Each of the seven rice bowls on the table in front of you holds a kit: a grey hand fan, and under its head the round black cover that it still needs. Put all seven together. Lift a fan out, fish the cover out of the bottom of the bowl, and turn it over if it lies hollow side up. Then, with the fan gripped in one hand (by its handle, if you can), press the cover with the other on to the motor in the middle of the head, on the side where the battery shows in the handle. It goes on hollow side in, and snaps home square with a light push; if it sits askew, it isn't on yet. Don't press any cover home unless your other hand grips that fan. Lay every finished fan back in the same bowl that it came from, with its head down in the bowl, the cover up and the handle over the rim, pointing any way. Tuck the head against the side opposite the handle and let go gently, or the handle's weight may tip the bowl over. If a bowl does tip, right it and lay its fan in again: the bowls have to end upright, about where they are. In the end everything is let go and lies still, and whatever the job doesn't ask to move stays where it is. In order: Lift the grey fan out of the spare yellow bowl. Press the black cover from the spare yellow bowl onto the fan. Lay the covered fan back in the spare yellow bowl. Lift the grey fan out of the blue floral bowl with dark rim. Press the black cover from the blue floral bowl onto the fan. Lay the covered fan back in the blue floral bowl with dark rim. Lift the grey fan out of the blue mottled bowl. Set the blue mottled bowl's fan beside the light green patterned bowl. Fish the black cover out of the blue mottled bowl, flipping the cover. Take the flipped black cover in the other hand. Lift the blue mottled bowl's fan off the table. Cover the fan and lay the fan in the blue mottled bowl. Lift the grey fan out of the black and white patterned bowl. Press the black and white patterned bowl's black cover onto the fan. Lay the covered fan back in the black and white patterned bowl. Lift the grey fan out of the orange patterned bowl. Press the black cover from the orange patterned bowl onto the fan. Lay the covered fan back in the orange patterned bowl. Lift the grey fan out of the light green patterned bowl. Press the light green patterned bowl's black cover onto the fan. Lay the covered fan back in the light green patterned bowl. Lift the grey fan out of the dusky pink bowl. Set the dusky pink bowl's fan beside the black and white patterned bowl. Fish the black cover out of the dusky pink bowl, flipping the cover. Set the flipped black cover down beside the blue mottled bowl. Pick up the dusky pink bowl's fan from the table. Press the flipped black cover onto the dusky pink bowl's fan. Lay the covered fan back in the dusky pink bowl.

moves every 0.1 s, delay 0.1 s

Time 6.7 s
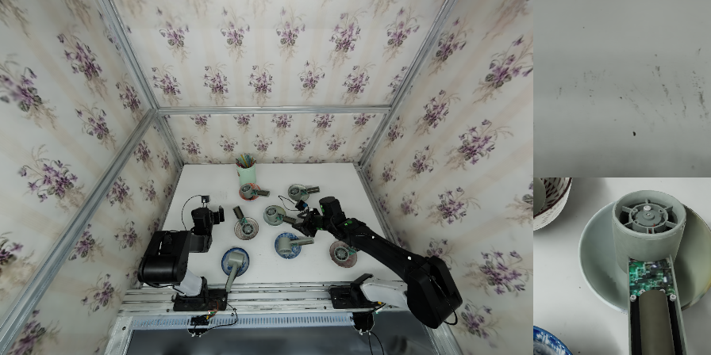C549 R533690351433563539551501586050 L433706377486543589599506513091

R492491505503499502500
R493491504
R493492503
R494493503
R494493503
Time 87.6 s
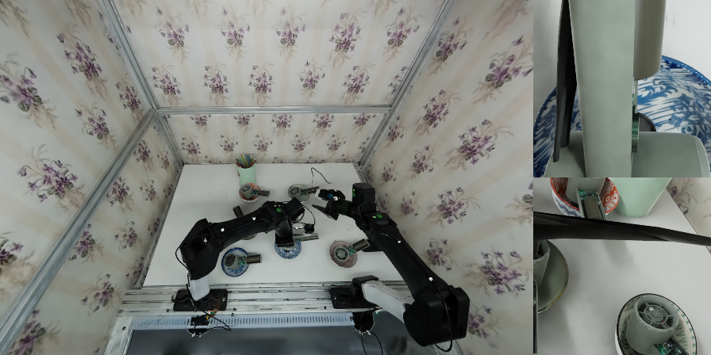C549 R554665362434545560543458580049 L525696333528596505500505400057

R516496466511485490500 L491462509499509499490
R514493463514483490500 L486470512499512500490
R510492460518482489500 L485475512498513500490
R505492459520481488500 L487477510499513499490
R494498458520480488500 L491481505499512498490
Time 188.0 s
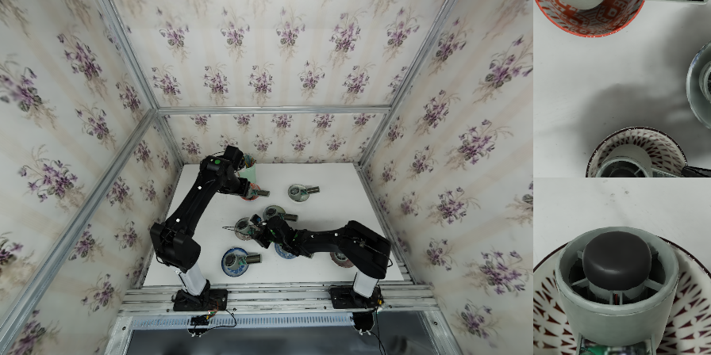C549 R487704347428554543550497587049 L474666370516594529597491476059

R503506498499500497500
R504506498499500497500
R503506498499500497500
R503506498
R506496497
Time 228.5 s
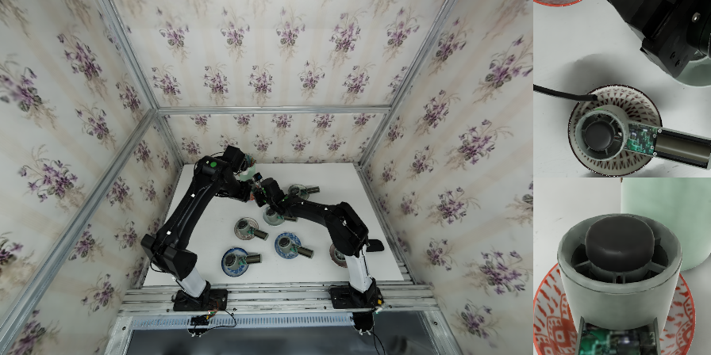C549 R490693393452556568581498558036 L477657359518594527594491468059

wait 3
R498506502
R495512504
R493519505
R492520506
R492516506
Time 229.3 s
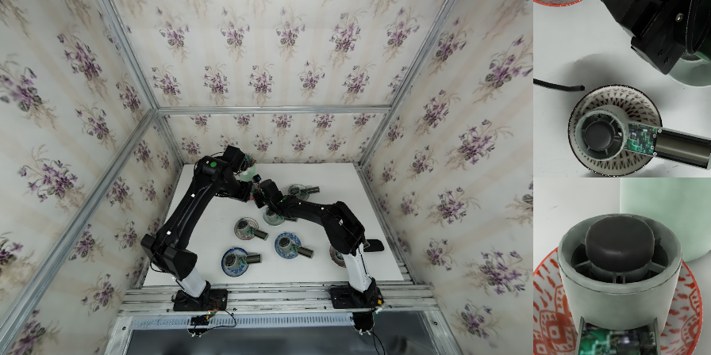C549 R489698393454557568582498558036 L477657359518594527594491468059

R493506505502499503490
R493501506503499503490
R493498506503499504490
R494501506503499503490
R495504505502499502490
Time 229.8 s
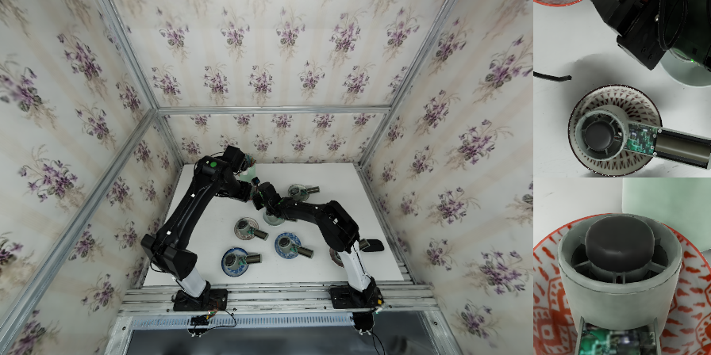C549 R488704395454557568582498558036 L477657359518594527594491468059

R496503503
R496503503
R496502504502499502490
R496501504502499502490
R496499503502499502490
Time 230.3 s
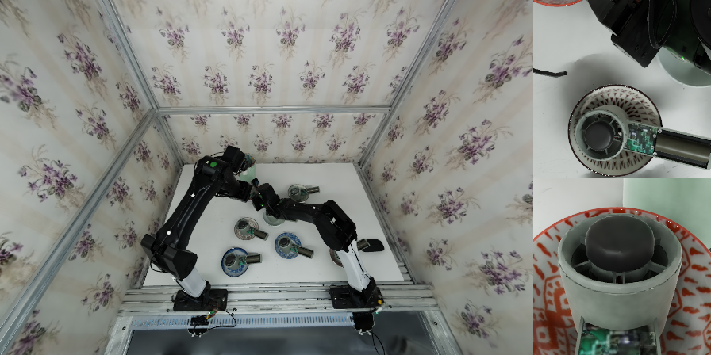C549 R487706396453557568582498558036 L477657359518594527594491468059

R498499502
R498499502
R498499501
R498499501
hold
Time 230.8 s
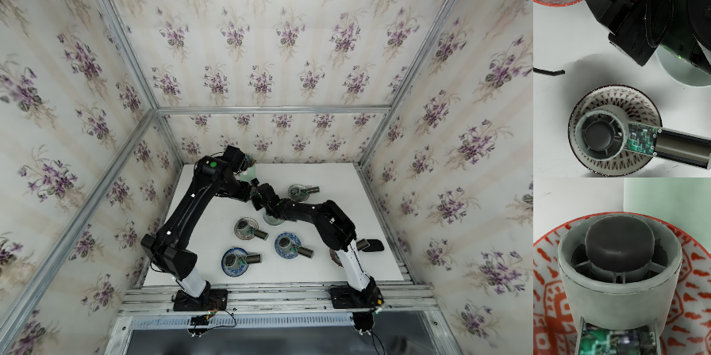C549 R487706396453556568582498558036 L477657359518594527594491468059

hold
hold
hold
R501502499
R501502499
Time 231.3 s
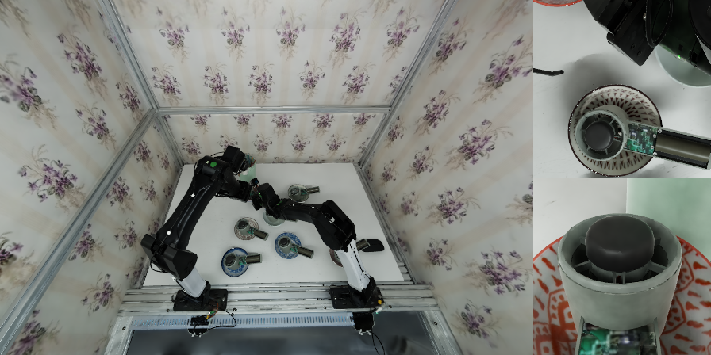C549 R486705396452555568581499558036 L477657359518594527594491468059

R501502499
R502502500
R502502500500500499515
R501502500499500500515
R502502500499501500514
R503505498
R503506498
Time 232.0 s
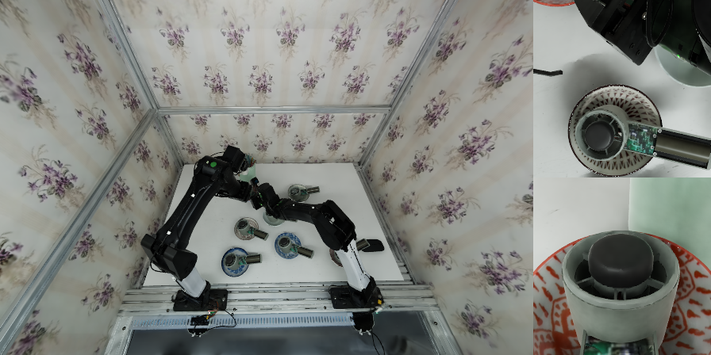C549 R485704397451553569581499559049 L477657359518594527594491468059

R503506498
R503506498
R503506498
R505497496
R506488493
R511468490499500498500
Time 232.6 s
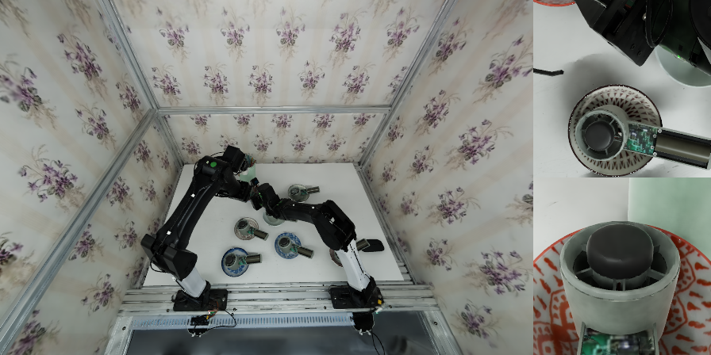C549 R486706396452555568581499559049 L477657359518594527594491468059

R515447487
R523429497501498493500
R530424507501496488500
R538443511498492483500
R547465508494490480500
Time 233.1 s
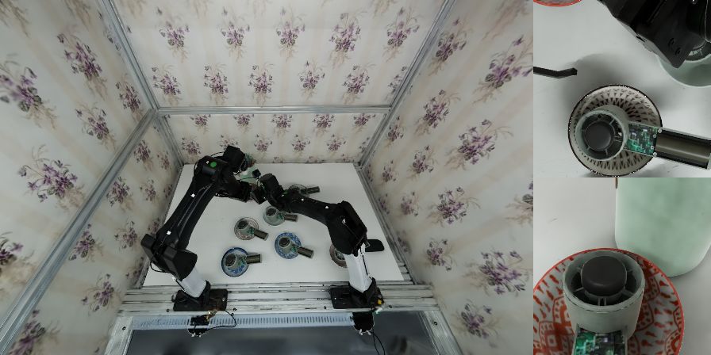C549 R491688396455558567580494559049 L477657359518594527594491468059

R542487497492490481500
R540495491491487482500
R540494489491486483500
R532488490494486487500
R535484492494486487528
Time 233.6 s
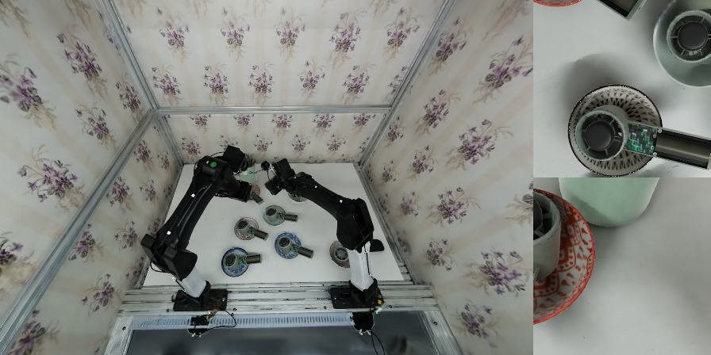C549 R507685400463573558573484567049 L477657359518594527594491468059

R539486492494485486528
R533486491494486488515
R537491491493486487500
R539496490491485486500
R533499491492487488500
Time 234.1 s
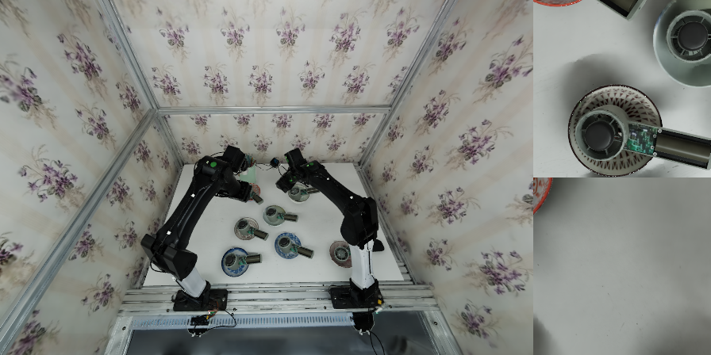C549 R524681401470583548560478577077 L477657359518594527594491468059

R536505491490486487500
R535510490489486486500
R528510490490488488500
R525508489490489489500
R522506489491490490500
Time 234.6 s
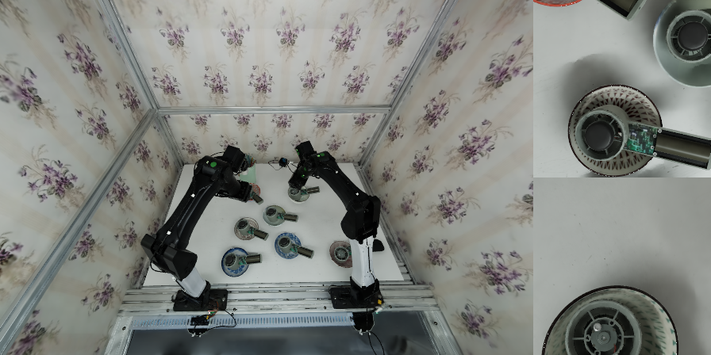C549 R537680401478590538548476584077 L477657359518594527594491468059

R521504491492491491500
R516505491493492493500
R515506492494494494500
R514505493495494495500
R512504494495495495500
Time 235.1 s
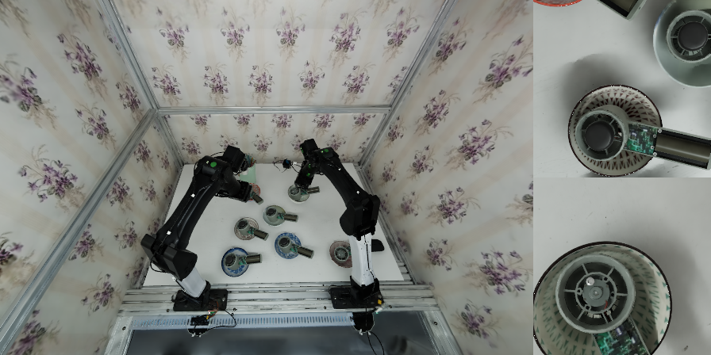C549 R544681400482593531539478589077 L477657359518594527594491468059

R512503495495495495500
R509503495496496496500
R510504494495496496500
R510504494495496496500
R508504495496497496500
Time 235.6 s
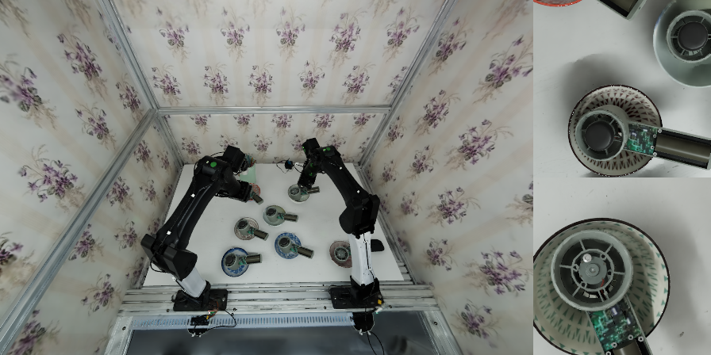C549 R547681400485595529535478591077 L477657359518594527594491468059

R506504495496498497500
R504504494497498498500
R503503495497498499500
R503503495497498499500
R502503495497499499500
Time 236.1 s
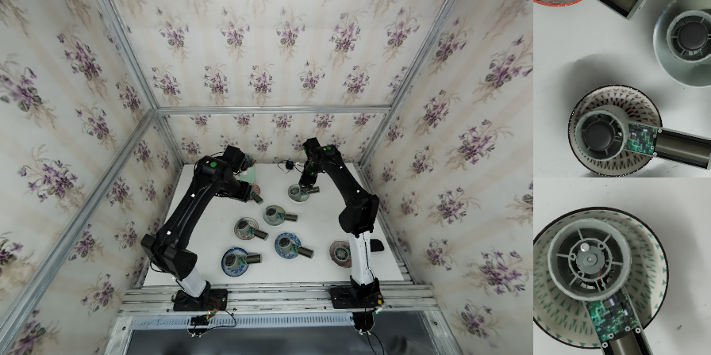C549 R548681400486595527534478592078 L477657359518594527594491468059

R502503496
R501502497
hold
hold
hold
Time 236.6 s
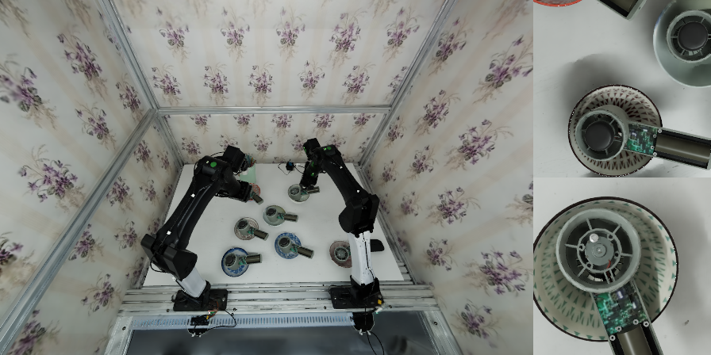C549 R549682399487596525533480592078 L477657359518594527594491468059

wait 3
R495507502500497499493
R491514503500494497493
R485525506499489494495
R480533508499486492500
R477536507499485491500
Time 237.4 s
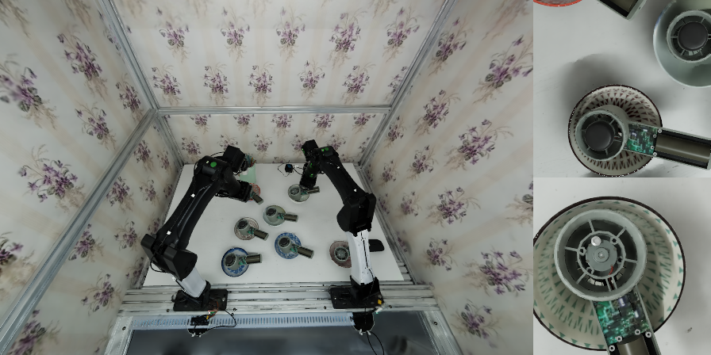C549 R548687400489597522527482594071 L477657359518594527594491468059

R479535506499486491500
R487520505501490494500
R493515506501494496500
R497514505500497497500
R497512504500498497500
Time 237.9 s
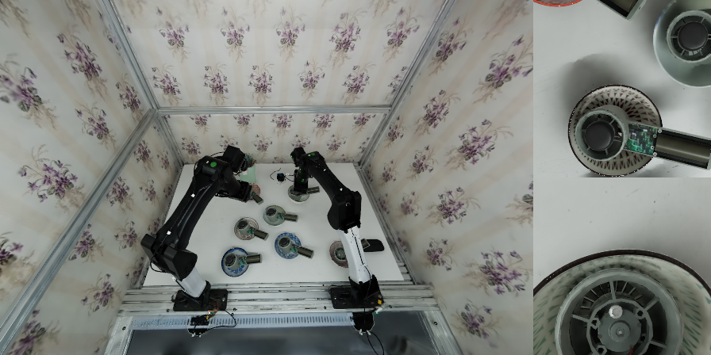C549 R542699402493598517513484598071 L477657359518594527594491468059

R497514502499499497500
R498513501
R497510502500499498500
R497510502
R497513500498499498500
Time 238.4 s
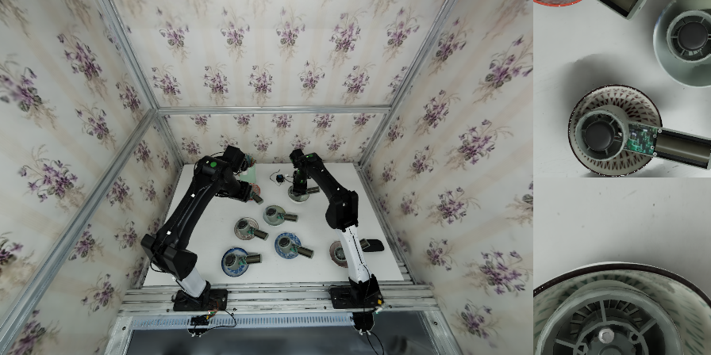C549 R542703403495599516513484598071 L477657359518594527594491468059

R497513500498499498500
R497512500
R498510499
R498509499498499498500
R498510499498499498500
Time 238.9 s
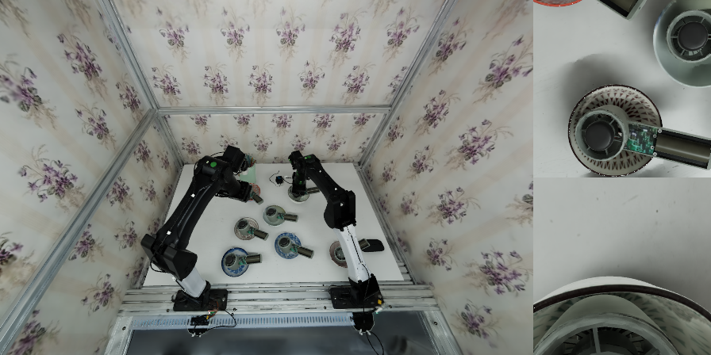C549 R542706404495599515513486598071 L477657359518594527594491468059

R498509498498499498500
R499506496
R499502496
R499502496
R499502496
R499502496
R499502496
R499502496
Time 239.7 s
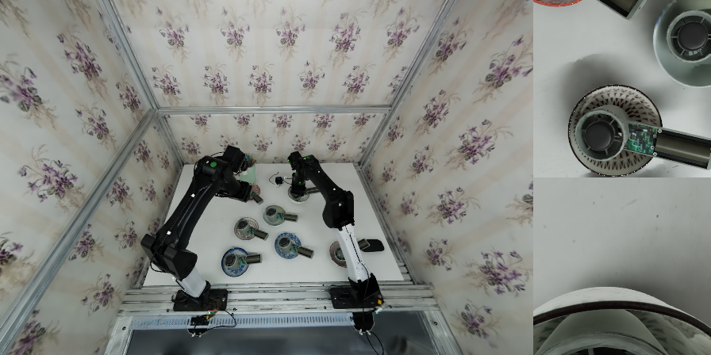C549 R541709405496599514512487598071 L477657359518594527594491468059

R499502496
R500501497
hold
hold
hold
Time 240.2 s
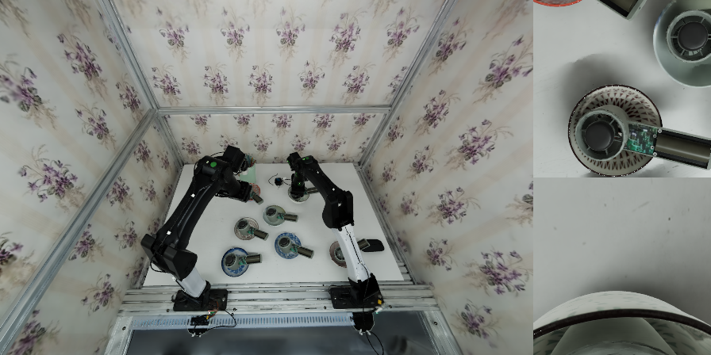C549 R541709403497599513511488599071 L477657359518594527594491468059

hold
R500499500500500500460
R500499501500500500460
R500499501500500500460
R500499501501500500460
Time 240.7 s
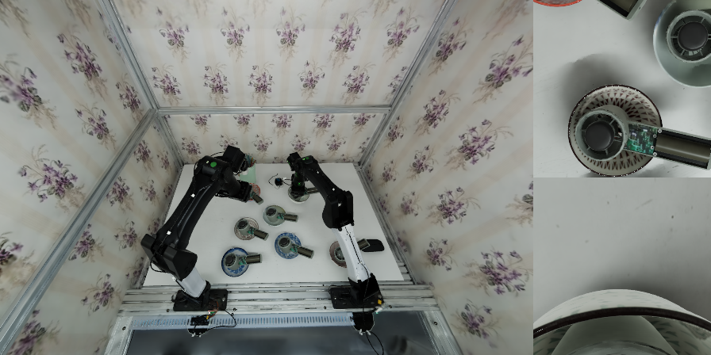C549 R541709403497599512511488599059 L477657359518594527594491468059

R500499502501500500460
R499499502
R499499502
R502489502502500501490
R505480502503500502490
R506465502505501503490
R507451502507502504490
R507439502509503504490
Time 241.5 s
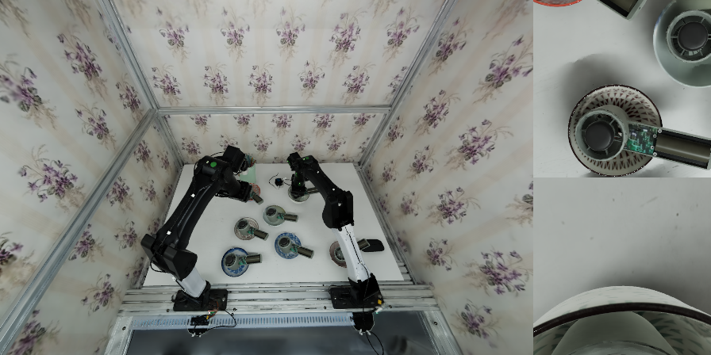C549 R541708403497599512511488599059 L477657359518594527594491468059

R506439501510511507490
R506444499508518509490
R505455496506525510490
R503466496504528512490
R502474496503530512490
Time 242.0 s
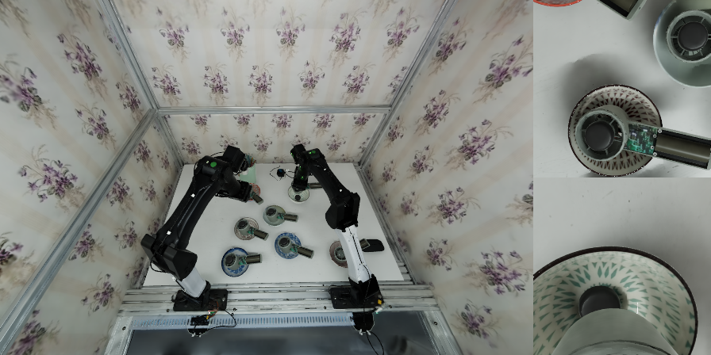C549 R542694403494598519525483595059 L477657359518594527594491468059

R500475499504531513490
R499473502505531513490
R498472502506531514490
R498472502506531514490 L506501501503500500495
R498472501506532514490 L511502502506501500495
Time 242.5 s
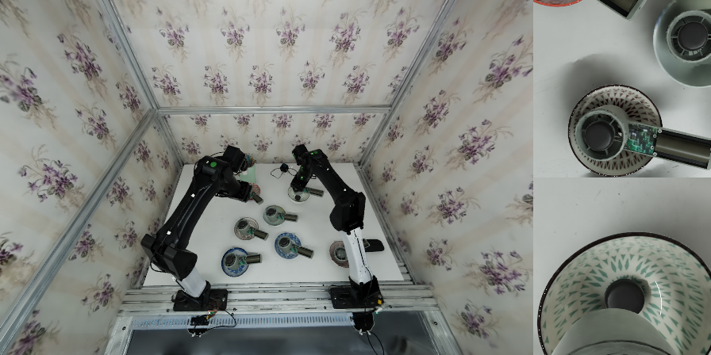C549 R542692400492598520557488581059 L477657359518594527594491468059

R497472503506532514490 L523504504513503501500
R497474503506532514490 L532502504519503500500
R497475503506531514490 L539497507525504499500
R496475502506531514490 L541493513529502498500
R495474502506531514490 L542492518531501497500
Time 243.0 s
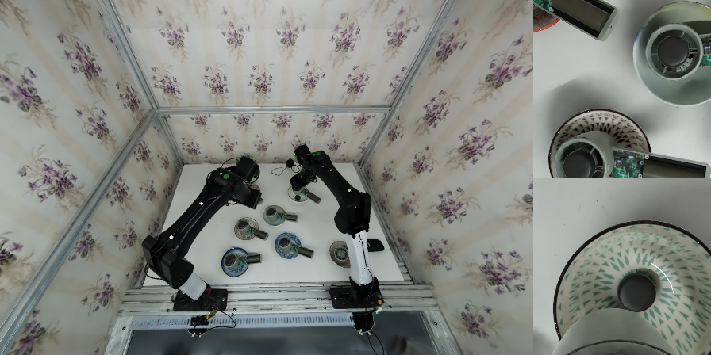C549 R543690399490597524583495555059 L487663358518591538592499460055

R494473502507531514490 L542493520532501497500
R494474501507531514490 L543492520532501496500
R494474501507531514490 L543488520533501495500
R494474502507531514490 L544485520534501494500
R495474503507531513490 L544483520534502494500
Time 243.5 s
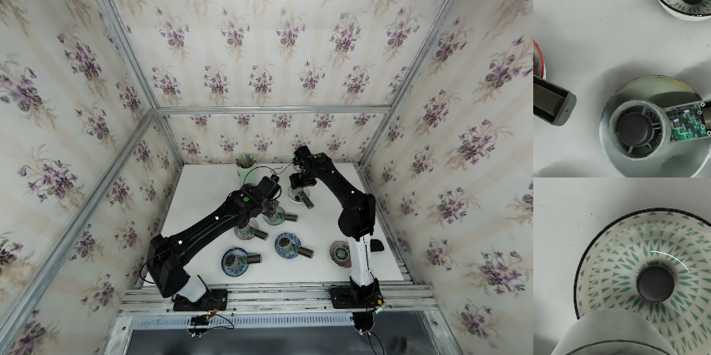C549 R541689397489595528597505523059 L505669361521576562588513454055

R496475503507531513490 L544482519534502494500
R497475502507531513490 L544484519533502495500
R498475502507531513490 L542489518531502496500
R498474502507531512490 L539492517528502497500
R498475504507523510490 L526488513521500496500
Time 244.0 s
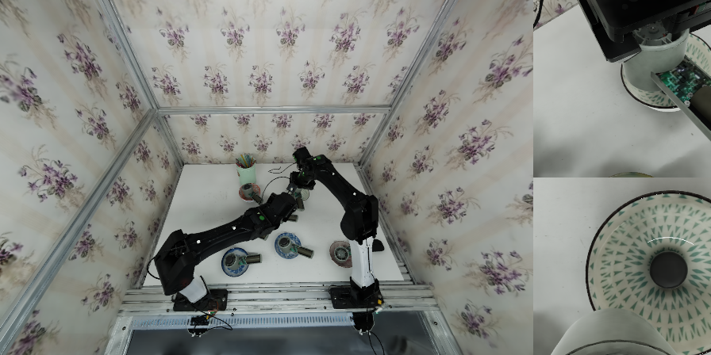C549 R540687395489594532598515488059 L521670366527551582585527454055

R498476504507522509490 L522487512518500496500
R499477503507521509490 L519488511516500495500
R500477503507519508490 L517494510514500497500
R499477502507517508490 L513501509510500498500
R499477503508515507490 L509501508508500498500
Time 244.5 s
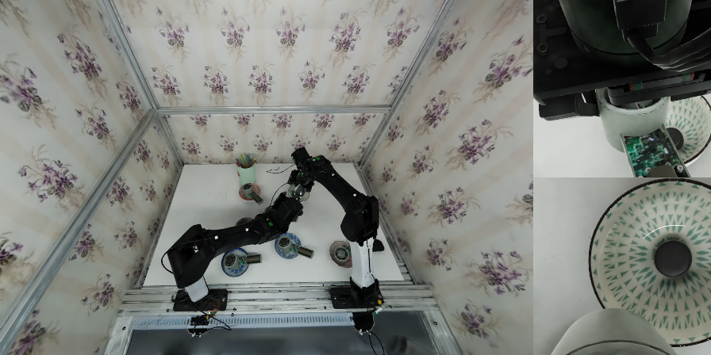C549 R539686395491594534591521466059 L529670370530536589584534458055

R500477503508513506490 L506499507506500498500
R500478503508511505490 L506501506505500498500
R500478504508509505490 L504501505503500498500
R500478504507510505490 L503503505
R500478503507511505490 L502504506
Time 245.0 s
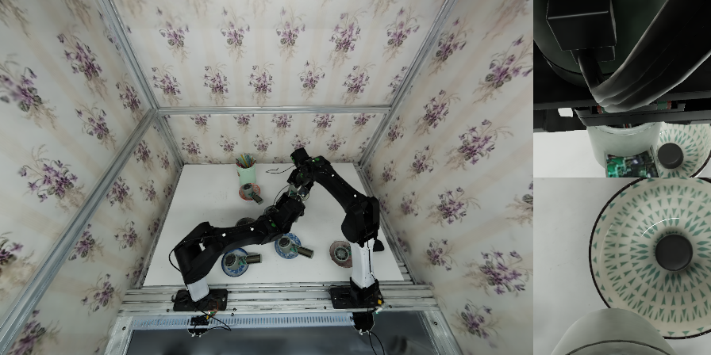C549 R539686395492593535586524455059 L532672372531532590584535459055

R500477503507510505490 L502503506
R500477503508509505490 L502503505
R500477503508508504490 L502500503
R501477503508506504490 L502498501
R500478503507504503490 L502498501
